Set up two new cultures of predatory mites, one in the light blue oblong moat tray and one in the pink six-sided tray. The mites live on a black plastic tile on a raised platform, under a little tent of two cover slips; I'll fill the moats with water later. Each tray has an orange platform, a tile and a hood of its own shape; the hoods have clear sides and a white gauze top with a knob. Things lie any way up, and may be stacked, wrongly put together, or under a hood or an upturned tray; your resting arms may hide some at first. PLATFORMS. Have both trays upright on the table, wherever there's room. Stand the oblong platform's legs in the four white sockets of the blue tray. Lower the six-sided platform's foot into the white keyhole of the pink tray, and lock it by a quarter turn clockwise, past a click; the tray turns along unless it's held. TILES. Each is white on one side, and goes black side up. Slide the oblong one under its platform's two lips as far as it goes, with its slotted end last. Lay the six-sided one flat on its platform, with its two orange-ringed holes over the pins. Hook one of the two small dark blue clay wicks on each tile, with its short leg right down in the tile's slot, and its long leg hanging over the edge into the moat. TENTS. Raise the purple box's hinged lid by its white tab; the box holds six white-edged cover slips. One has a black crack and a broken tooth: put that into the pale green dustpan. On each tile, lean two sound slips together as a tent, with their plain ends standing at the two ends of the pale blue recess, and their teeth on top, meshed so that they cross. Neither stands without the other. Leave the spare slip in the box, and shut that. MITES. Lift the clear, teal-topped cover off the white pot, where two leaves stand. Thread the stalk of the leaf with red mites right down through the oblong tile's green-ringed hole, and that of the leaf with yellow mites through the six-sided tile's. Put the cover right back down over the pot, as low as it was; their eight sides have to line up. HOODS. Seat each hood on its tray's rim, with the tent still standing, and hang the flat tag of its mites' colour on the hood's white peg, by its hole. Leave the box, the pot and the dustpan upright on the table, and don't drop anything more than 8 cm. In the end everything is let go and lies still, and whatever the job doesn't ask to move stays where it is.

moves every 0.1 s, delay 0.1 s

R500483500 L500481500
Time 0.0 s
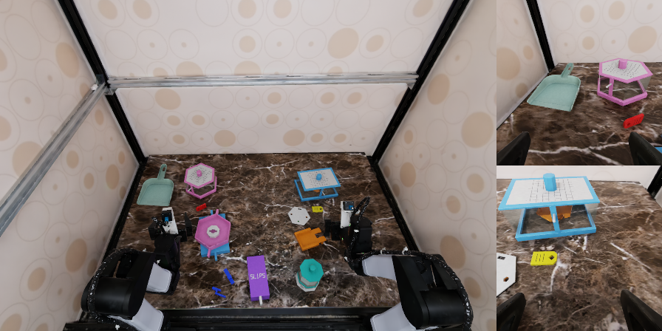C548 R581715373505545589600494498094 L427704371480513597598506519094

R500465500 L500463500
R500443500 L500450500501500500466
R500430501 L499452501499500500466
R501443497 L499482497489501500483
R502461492493500500500 L499504494482502500500
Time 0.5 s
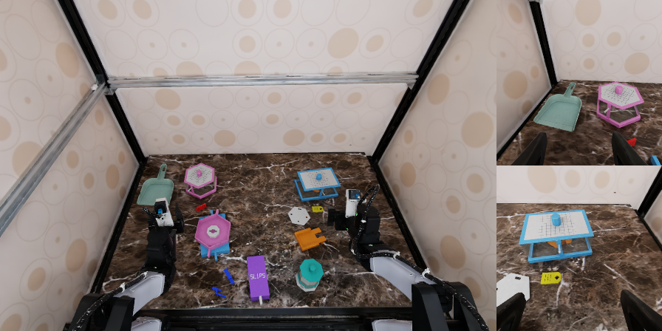C548 R581695375505539592600494497094 L427687371480507598598504520061

R503485486488500499465 L498511488476504499500
R504495482486499499465 L498509484473506498500
R507501475482498498481 L499505480472507497500
R510501470480496498500 L501508477470508496500
R511499464477495498500 L503514475468509496500
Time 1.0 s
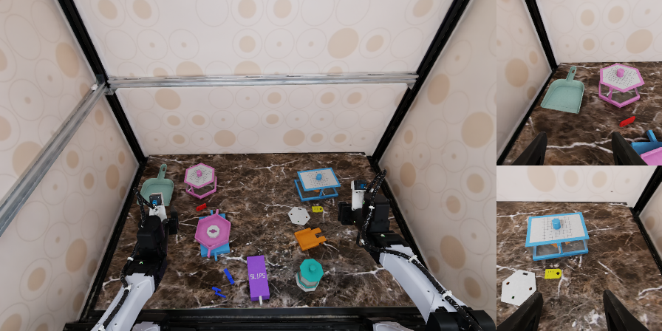C548 R583687370506553585600493498060 L425685366484533593599508514061

R509501460475493499500 L503515473467509496500
R508503456472492499500 L504512471468510496500
R507506453471492499500 L504510470468510496500
R506507451470491499500 L504510469468510496500
R506510450469491500500 L504510468468510496500
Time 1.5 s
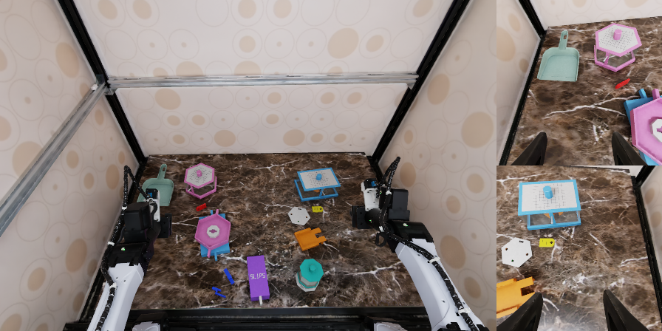C548 R589683360504571570600492503060 L423686359492562578600508504061

R506511450468491500500 L504508467469510496500
R505511452470492500500 L504506468472509496500
R501509460476493501500 L505505472478508496500
R499508464479493502500 L505504474480507496500
R500506468482494502500 L505502477482506497500
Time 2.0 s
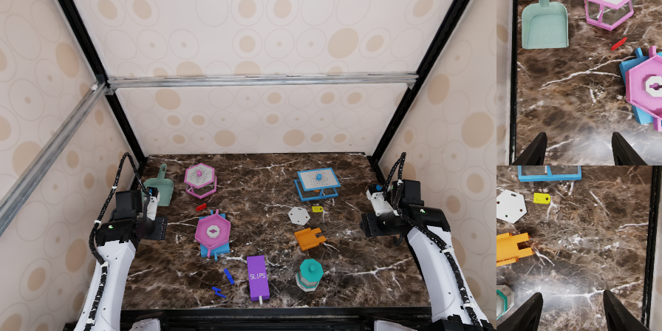C548 R593683347502589546599492511060 L423688351499584554600505494061

R500504472484495502500 L504499480484505497500
R499503475486495502500 L503498482487505497500
R498503479488496502500 L502498484490503497500
R497503484491497502500 L502498485489503497500
R497502487494498502500 L503497485488504497500
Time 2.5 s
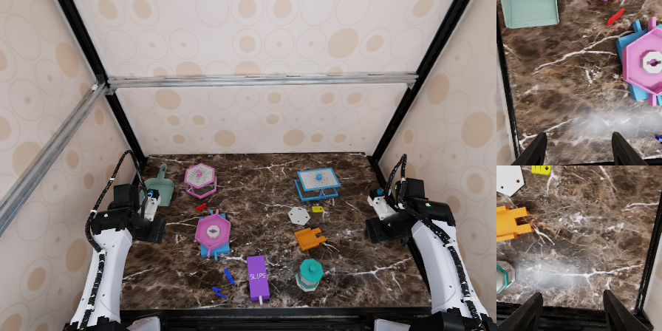C548 R594684340500595533599494516060 L423688345503592539599501488061

R497502490495498502500 L502496484487504497500
R497501492496498502500 L502497483487504497500
R497501492496499502500 L503497484490503498500
R497501493496499502500 L503498487493502498500
R497501494497499502500 L503498490496501498500
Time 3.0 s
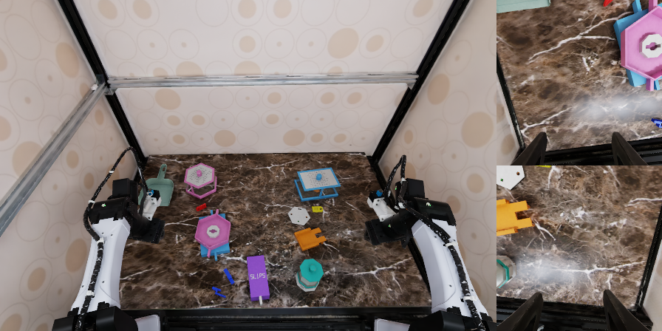C548 R594684339500595531598495517060 L422688343505596529599499485061

R498501496 L502497492497501498500
R498501498 L502497494
L502496494
L502497496
L502498497
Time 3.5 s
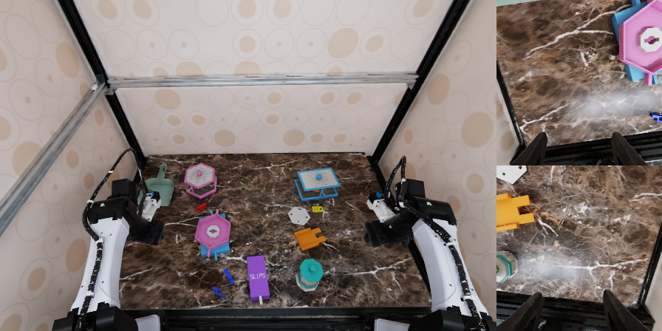C548 R593684338498596528598497517060 L423687341506596526599498484061

L501500498
hold
hold
hold
hold
R495503515505500500478
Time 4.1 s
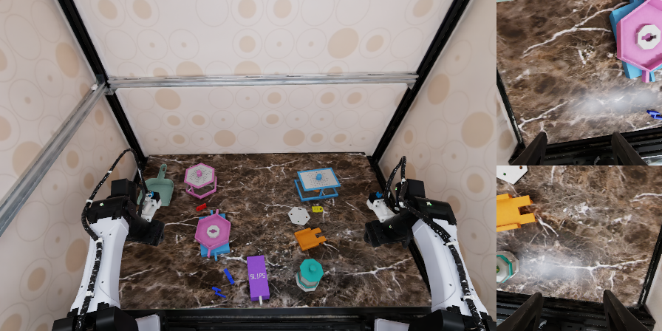C548 R593684338498596528598497517060 L423687340507597525599497484061

R490506529509500501478
R490506531509500502487
R488509537511501503500
R488510541512502503500
R486510544514502503500
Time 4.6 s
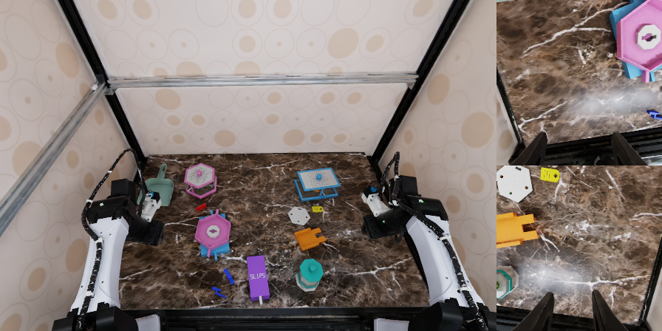C548 R591686346496593536598496519038 L423687340507597525599497484061

R486510548515503504500
R486508550517503504500
R487507550517503504500
R485506551518503504500
R485505553518503504500
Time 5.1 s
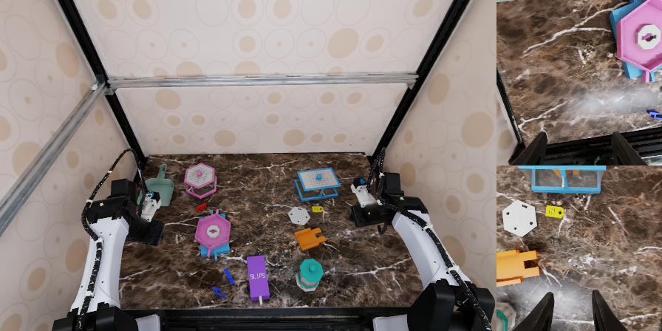C548 R586691361494587549598496519038 L423687340507597525599497484061

R486504552518503504500
R486503553519503504500
R486502552519503504500
R486501551519503504500
R486500552519503504500
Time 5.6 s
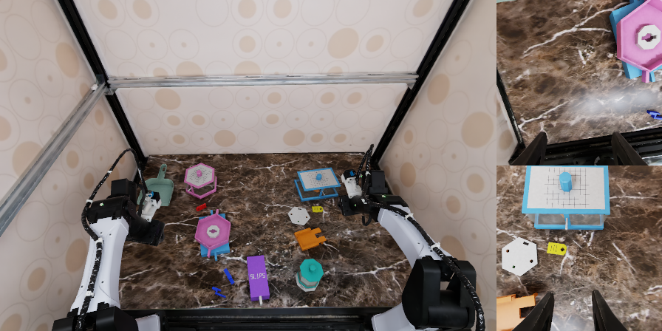C548 R580696379491577563598496518038 L423687340507596525599497484061

R486500552520503504500
R487499551520503504500
R486497552521503504500
R487495550520504504500
R489492547520504504500
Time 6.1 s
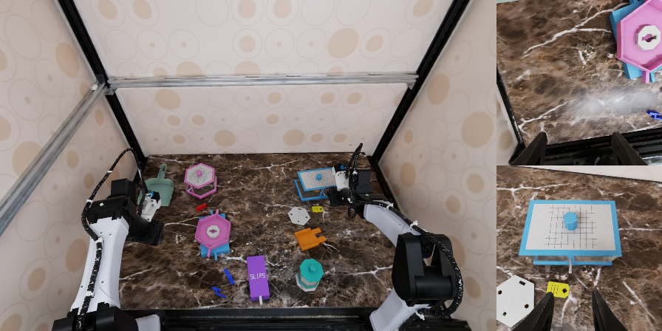C548 R576702395489566574598497517038 L423687340507596525599497484061

R492487539518504503500
R494481537518504503500
R495478534517504503500
R495479532516504503500
R495482527514503502500
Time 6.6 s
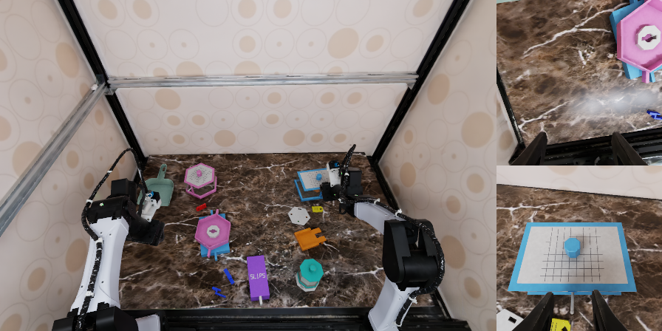C548 R573705404489559580599497516038 L423687340507596525599497484061

R496483523512503502500
R496483521512503502500
R496483520511503502500
R496484520511503502500
R496485520511503502500
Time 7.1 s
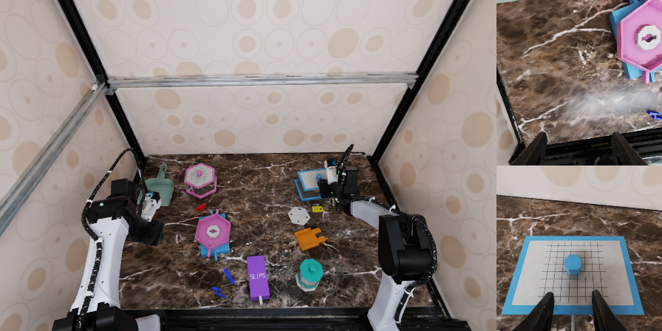C548 R572705410488554584599497516038 L423687340507596525599497484061

R498484516510503502500
R499484513509503502500
R499482511508503502500
R499483511508503502500
R499483510508503502500
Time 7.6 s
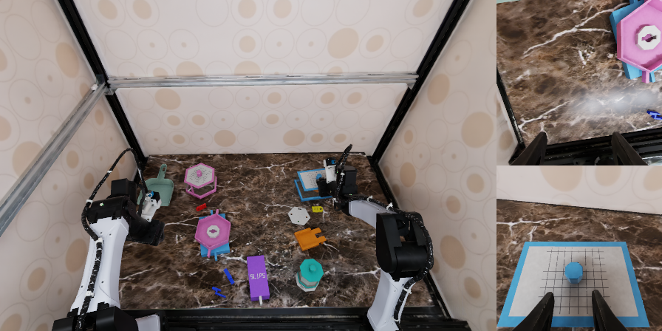C548 R572705411488552585599497516038 L423687340507596525599497484061

R500484510507503502500
R500486509506503501500
R500489506505502501500
R500495503503501500500
hold
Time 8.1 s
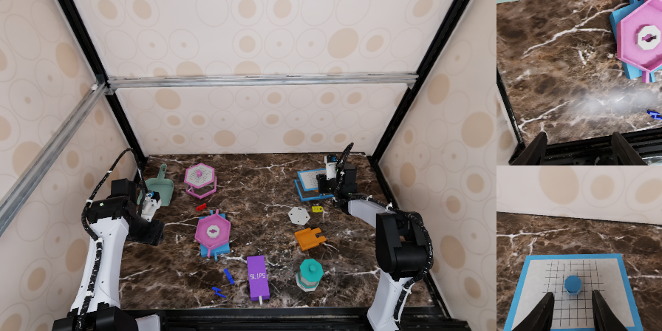C548 R571701414490546588599497513038 L423687340507596525599497484061

R500502499
R500503499
R500504498
R500504498
R500503498
R500503498
R500503498
R500503498
R500503499
R499509502
R498513505
R498512505
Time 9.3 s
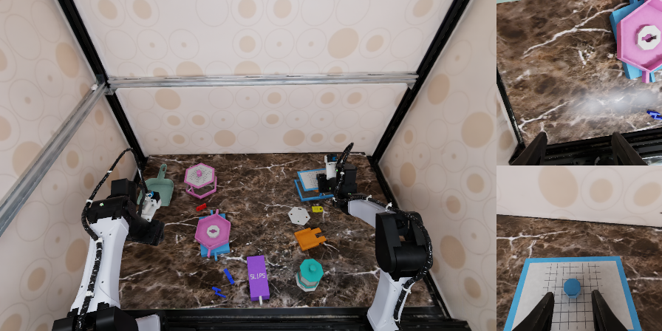C548 R572702414490546588599497513038 L423687340507596525599497484061

R497508508
R497500510
R497498511503500500500
R498494511503500501500
R498492512504500501500
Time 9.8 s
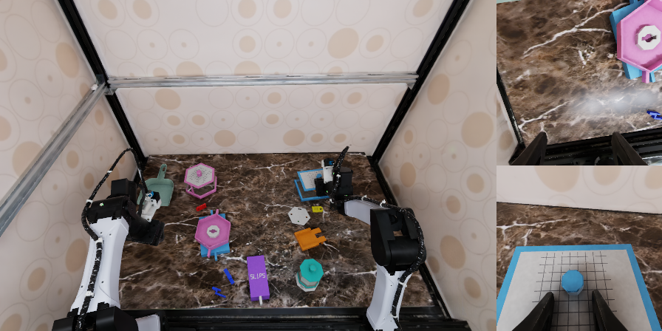C548 R571709415490550586599497513038 L423687340507596525599497484061

R499492512504500501500
R498494513504500501500
R498496512504500501500
R499496509503500500500
R499496506
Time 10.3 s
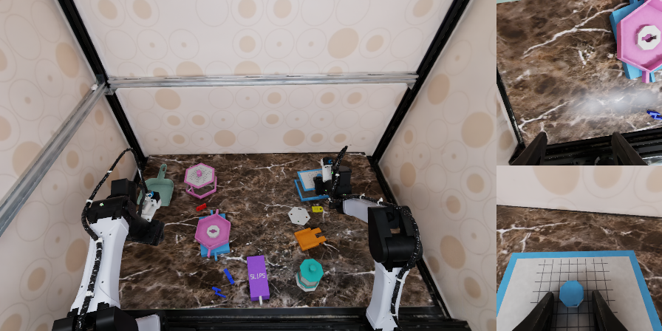C548 R571710418490548587599497513038 L423687340507596525599497484061

R499496505
R499496505
R499496505
R499496503
R500496502
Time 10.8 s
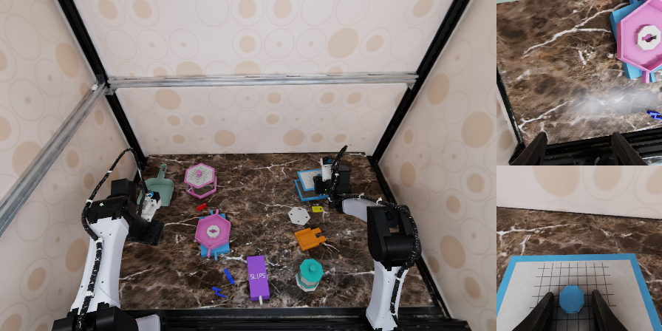C548 R570710419490547587599497513038 L423687340507596525599497484061

R500496501
R501497501
R501498501
hold
hold
hold
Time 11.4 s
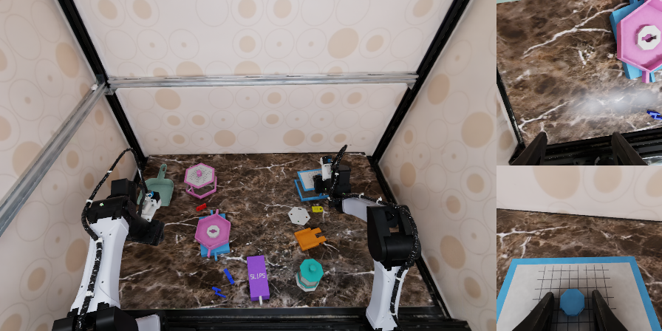C548 R570709419490547588599497513038 L423687340507596525599497484061

hold
hold
R500500499500500500462
R500499499500500500462
R500500499500500501481
R500500500500500501481
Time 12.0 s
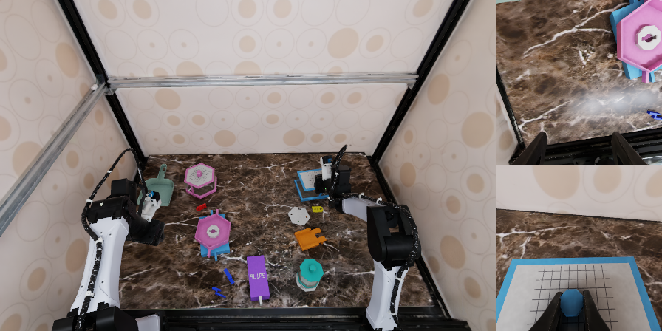C548 R570709419490547588599497513020 L423687340507596525599497484061

R500500499500500500481
R500500499
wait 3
R500495501501500500490
R500489503
R500486503
R500482502
R500477502
R500472502
R500462501
R500452499503500501490
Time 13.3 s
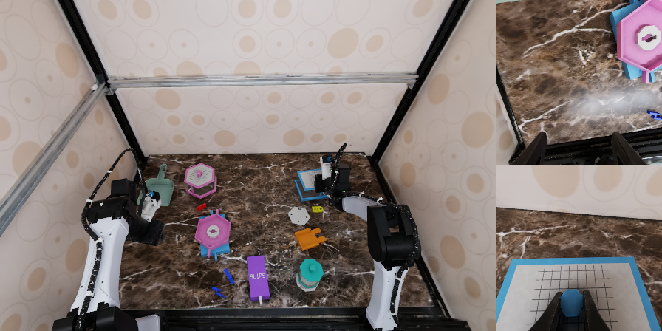C548 R570709419490549587599497513020 L423687340507596525599497484061

R500443499504500501490
R500434500506500501490
R500436504508500501490
R500443505510500501490
R499453505510500501490
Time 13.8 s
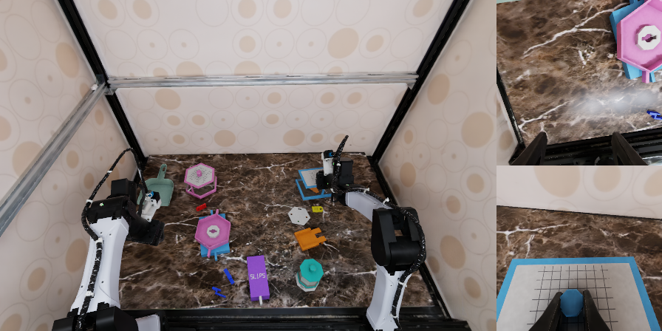C548 R570702418490554584599497514020 L423687340507596525599497484061

R499461505509500501490
R499462505509500501490
R499460506510500502490
R499461507510500502490
R499466506509500501490
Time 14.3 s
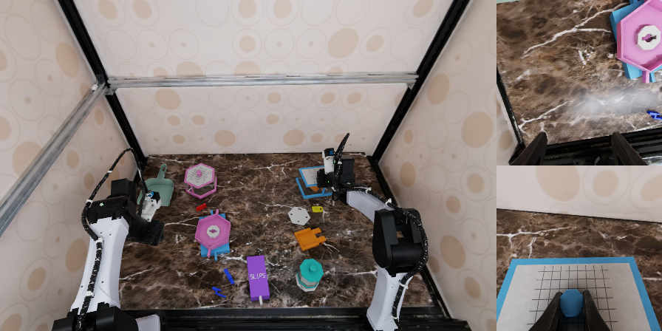C548 R570699417490553584599497514020 L423687340507596525599497484061

R499478505506500501490
R500493503503500501490
R500503502
R500506501
R500506501
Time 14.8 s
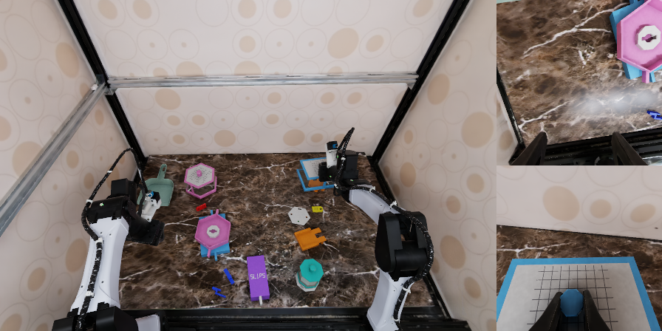C548 R570690419490547588599496513020 L423687340507596525599497484061

R500506501
R500507500
R500507500
R500508500
R500508500
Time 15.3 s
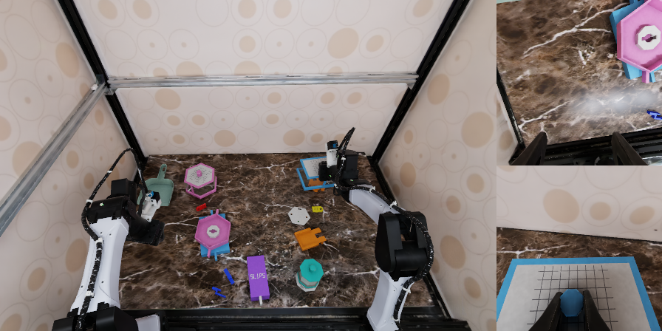C548 R570689419490546588599497513020 L423687340507596525599497484061

R500508499
R512501497
R525493495
R536492493
R547491490498501498490
R542489488499500497490
R537490485499498497490
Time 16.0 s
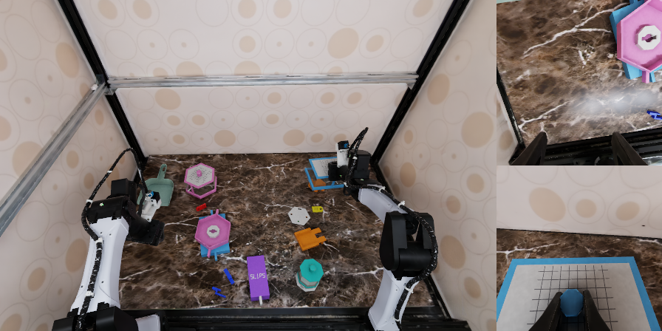C548 R582690419491547588599499510020 L423687340507596525599497484061

R533492483500496497490
R532494483500495498490
R532499484499495498490
R536501485500496498490
R534502486500496497490
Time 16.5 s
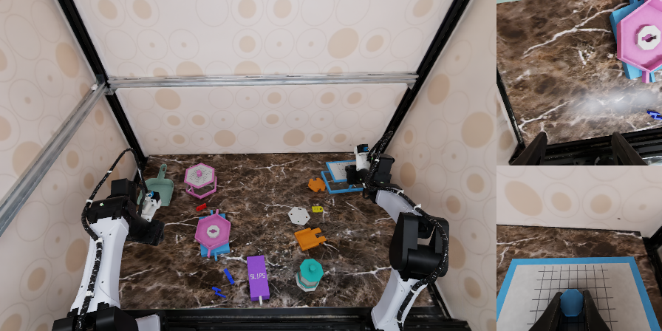C548 R598691415492547588600499510020 L423687340507596525599497484061

R532509486500496497490
R528511488500495498490
R523513490500495498490
R516513493500495498490
R511518495500495499490
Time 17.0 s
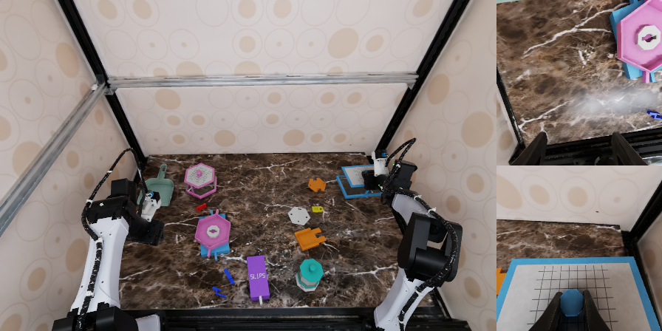C548 R613693411494547588600497509020 L423687340507596525599497484061

R506523496499495499490
R504524496498495500490
R505521496498496500490
R505517496498496499490
R504514496498497499490
